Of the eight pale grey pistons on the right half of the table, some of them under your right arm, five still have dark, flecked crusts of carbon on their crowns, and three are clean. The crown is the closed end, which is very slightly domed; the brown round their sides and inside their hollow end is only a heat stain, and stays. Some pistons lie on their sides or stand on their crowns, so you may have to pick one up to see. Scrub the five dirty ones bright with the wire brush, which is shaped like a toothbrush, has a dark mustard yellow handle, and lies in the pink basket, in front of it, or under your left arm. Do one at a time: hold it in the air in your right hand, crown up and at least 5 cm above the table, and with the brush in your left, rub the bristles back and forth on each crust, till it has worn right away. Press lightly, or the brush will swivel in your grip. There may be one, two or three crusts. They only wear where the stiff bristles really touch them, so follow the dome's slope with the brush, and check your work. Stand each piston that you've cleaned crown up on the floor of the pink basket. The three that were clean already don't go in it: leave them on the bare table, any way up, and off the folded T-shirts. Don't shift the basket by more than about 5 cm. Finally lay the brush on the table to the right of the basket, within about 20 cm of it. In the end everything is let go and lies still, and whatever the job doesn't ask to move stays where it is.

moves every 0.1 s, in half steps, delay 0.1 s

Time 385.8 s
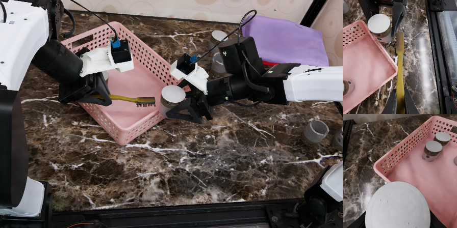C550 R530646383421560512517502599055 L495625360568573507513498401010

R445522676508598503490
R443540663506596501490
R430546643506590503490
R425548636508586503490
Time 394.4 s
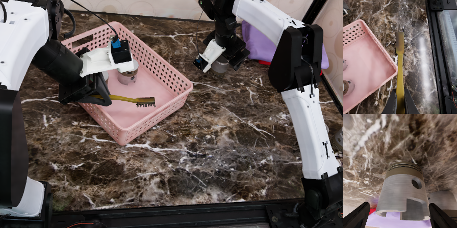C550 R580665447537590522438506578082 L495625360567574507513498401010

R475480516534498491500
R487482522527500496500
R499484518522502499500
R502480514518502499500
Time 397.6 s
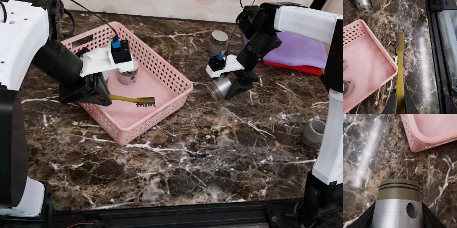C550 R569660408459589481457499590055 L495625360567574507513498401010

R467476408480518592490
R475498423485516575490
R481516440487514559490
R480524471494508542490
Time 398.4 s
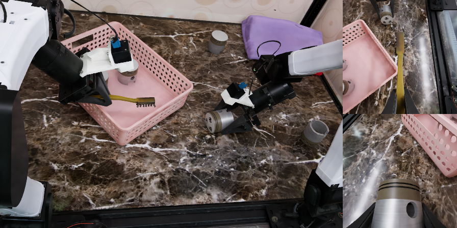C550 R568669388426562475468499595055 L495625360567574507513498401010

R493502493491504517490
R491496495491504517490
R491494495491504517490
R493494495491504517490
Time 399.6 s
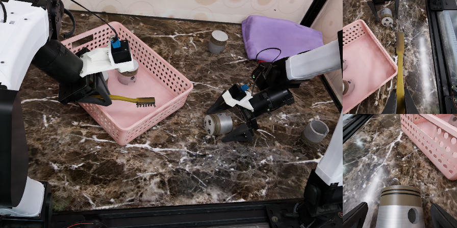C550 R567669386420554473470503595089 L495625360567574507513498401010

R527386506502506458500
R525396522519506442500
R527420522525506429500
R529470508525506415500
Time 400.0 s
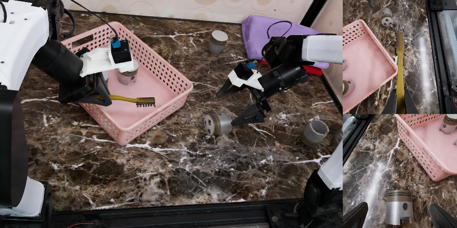C550 R568652389429566478473502596089 L495625360567574507513498401010

R536504505524508407500
R540524502525510403500
R543524511529512401500
R542516518535512402500
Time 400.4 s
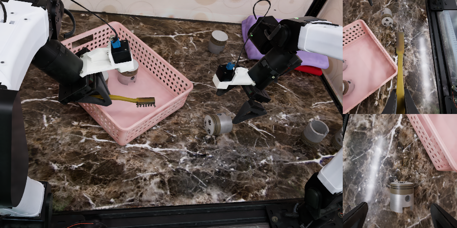C550 R568651387459590484471504596089 L495625360567574507513498401010

R541514522539510403500
R541516522539510403500
R543512523539510403500
R521514523537502417500
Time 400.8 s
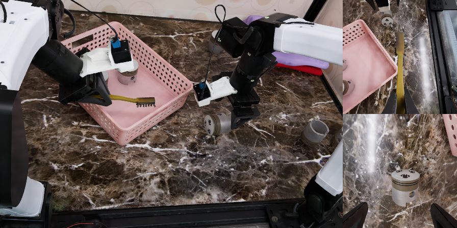C550 R569655386501600495471505596089 L495625360567574507513498401010

R497514522533496428500
R497504522528496452500
R507490521523498469500
R521476523521502483500
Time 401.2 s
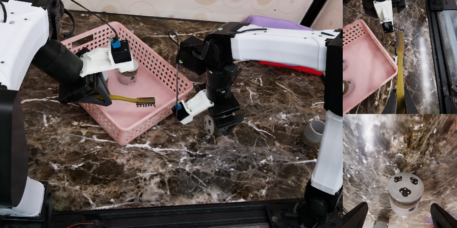C550 R566661385530595503469507595089 L495625360567574507513498401010

R519474523518500489500
R513476522518500491500
R511476520515500492500
R509478520513500494500
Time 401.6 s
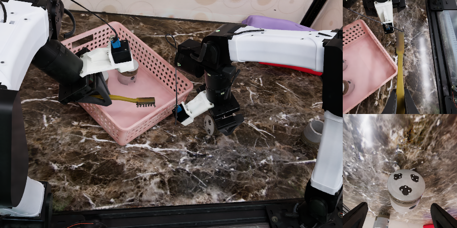C550 R567660386534594506470505595089 L495625360567574507513498401010

R506482515511500496500
R505486509509498497500
R503492505
R502494502
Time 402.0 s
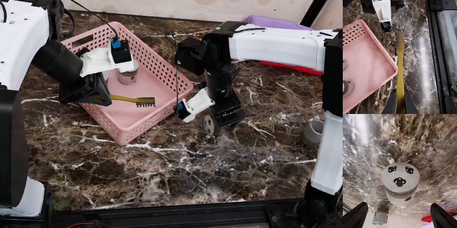C550 R568658388537592510470501595089 L495625360567574507513498401010

hold
hold
hold
hold
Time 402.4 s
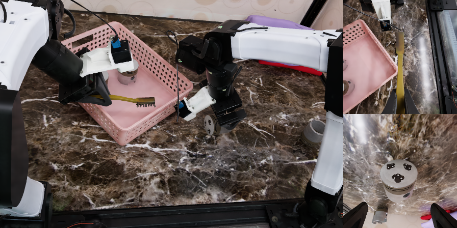C550 R569657388537592512470500595089 L495625360567574507513498401010

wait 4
R507504505506502489500
R514506512514502476500
R508526513515498470500
R499550508511496469500
R497562504506496475500
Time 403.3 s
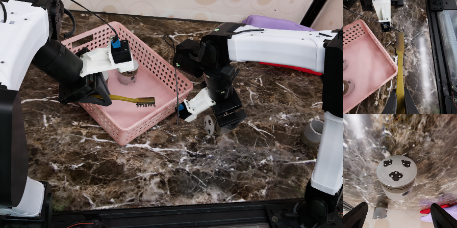C550 R570658389543589516470498595089 L495625360567574507513498401010

R504562503503498482500
R506550503502500488500
R508544499500500490500
R504534501499498492480
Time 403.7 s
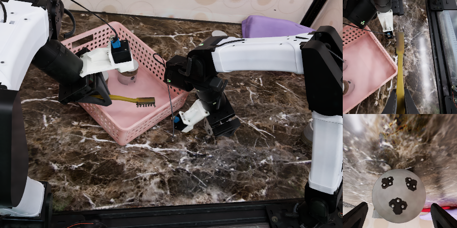C550 R570665388550585517469500595089 L495625360567574507513498401010

R504526501499498492480
R502520502501498494489
R502520502499498494500
R502520500499498494500
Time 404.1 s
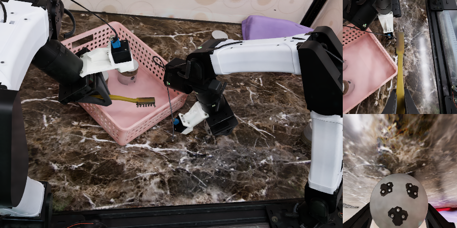C550 R571666388550585517469499595069 L495625360567574507513498401010

R502518500499498494500
R502516500499500494500
R502510500
R500504500
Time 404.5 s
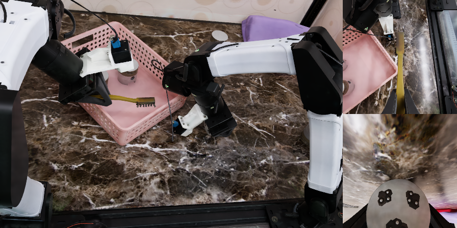C550 R571669389552584517468501595069 L495625360567574507513498401010

hold
R498498500502500500460
R498498500500500500460
R498498500500500500460
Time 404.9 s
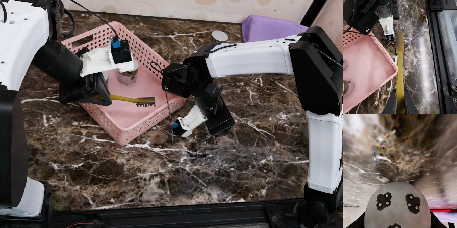C550 R571669389553583517468501595055 L495625360567574507513498401010

R500498500500500500460
R482488485485500522460
R464476468471502544490
R446446468467508574490
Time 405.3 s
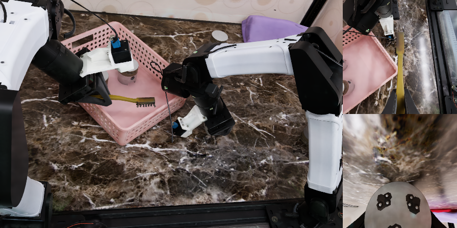C550 R570669388551584516468502595055 L495625360567574507513498401010

R430416471469512596490
R419402476476514606490
R403406473478512608490
R388422465478508608490
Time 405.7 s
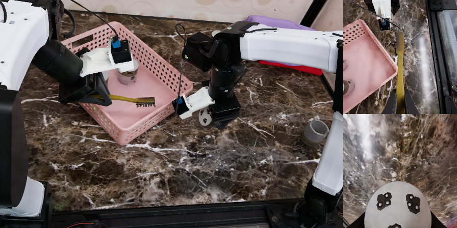C550 R563658385514599503475501597055 L495625360567574507513498401010

R378428463480508608490
R370422464483508613490
R365408471488512618490
R362392479492512622490
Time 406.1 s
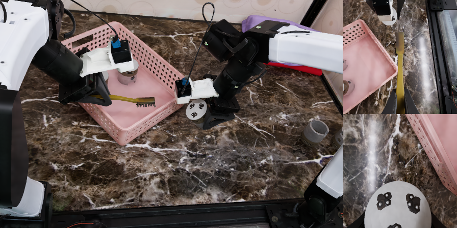C550 R551653378470595493481501598055 L495625360567574507513498401010

R359378485497512627490
R391412459492506606490
R425446432487498585490
R448452444493492560490
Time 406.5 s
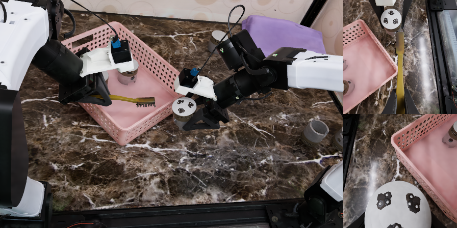C550 R539649372433574493491501600055 L495625360567574507513498401010

R456442473499492546490
R457424506508496540490
R464428509511494536490
R473436504510494530490
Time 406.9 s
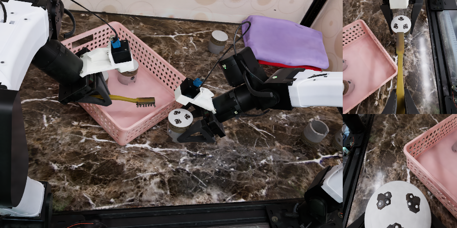C550 R536650366425566490491506599055 L495625360567574507513498401010

R476442500508492528490
R480450501507494523490
R486466502506494515490
R491484503503498509490
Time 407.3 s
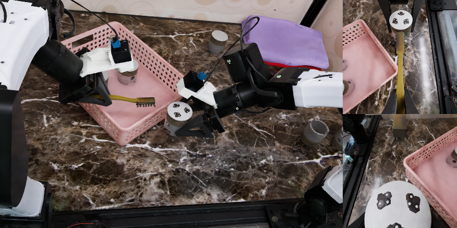C550 R533644366419558489488502599055 L495625360567574507513498401010

R495492503
R499496504
hold
hold
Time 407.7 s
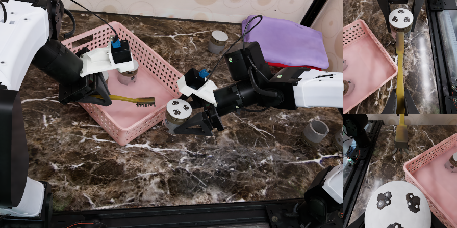C550 R532643366418556489487501599055 L495625360567574507513498401010

hold
L504484517496484499491
L507466531490470499491
L539460538490470497491
L565466536492476497491
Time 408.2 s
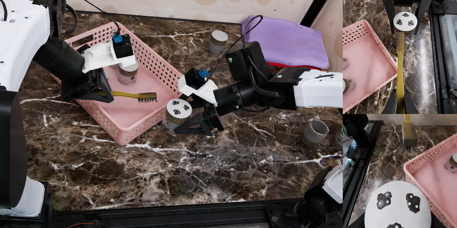C550 R532643366418556489487501599055 L496623362567573510519496402010

L577494524492484497491
L572510521492486497491
L549530513492488501491
L530548501488490502491
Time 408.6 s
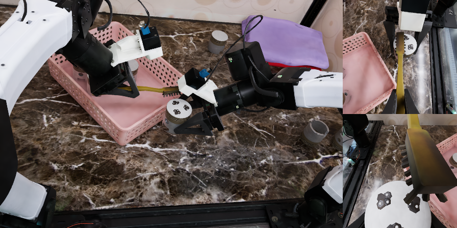C550 R532643366418556489487501599055 L508620363569572508521491403010

L512542502491492505491
L503528507495492503491
L500512510502494502491
L499512508
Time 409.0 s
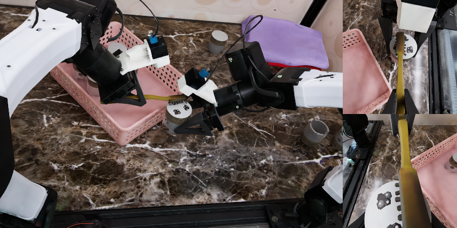C550 R532643366418556489487501599055 L511625362568573506523487404010

L497512504
L497510504
L497508504
L498504502
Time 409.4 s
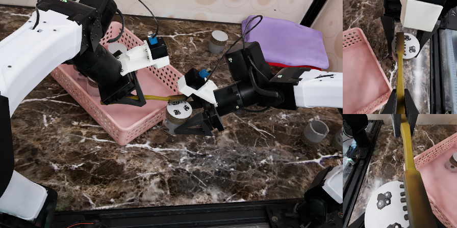C550 R532643366418556489487501599055 L511626363568573507525487404010

hold
hold
hold
hold
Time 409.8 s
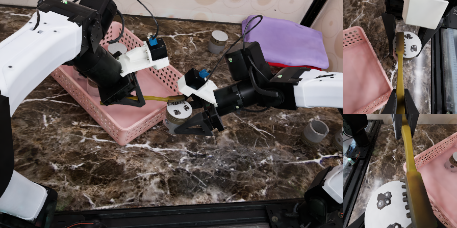C550 R532643366418556489488501599055 L511627363567574508525487404010

hold
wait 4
R498500498 L499512494496502501491
R497500495500498500490 L496526485491502503491
R503500509500502500490 L488530488491500505491
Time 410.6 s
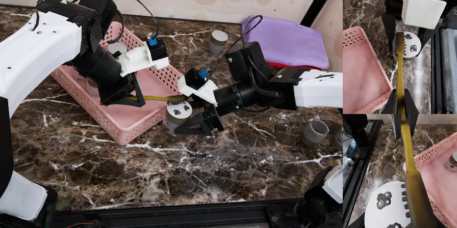C550 R532643366418556489488501599055 L511627363567573508525487404010

R507498521502506502490 L481532491489496504491
R497494506503500505490 L487526490489496504491
R486492488503494505490 L494522485487498504491
R478490468503486507490 L501520480487500506491
